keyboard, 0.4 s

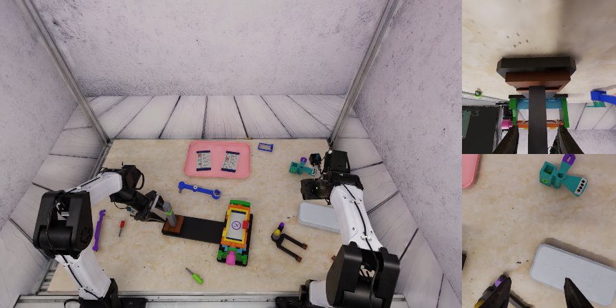R 280 725 471, -5 87 49, 100 1 8, 51. L -248 814 420, 69 72 -12, 18 -1 98, 36. Camera 892, 0 75 66, 100 0 0

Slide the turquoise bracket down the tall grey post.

R> d7 f18 w45 k1 e6 L> a19 r6 w5 i8 e3 j2 x1
